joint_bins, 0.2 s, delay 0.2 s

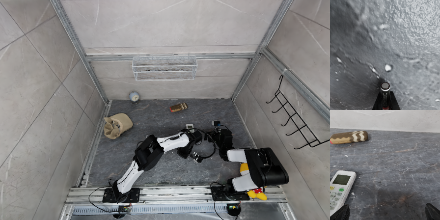R joints 4 87 20 42 -4 -1, 373 -265 85, 89 14 -44, 15 -99 -1, 96. L joints -58 131 102 -61 -1 69, 229 -69 23, 0 0 -100, -79 61 0, 9. Camera -105 55 907, 63 0 -78, -1 -100 -1

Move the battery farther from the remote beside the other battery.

128 128 128 128 128 128 255 125 130 131 127 128 125 0
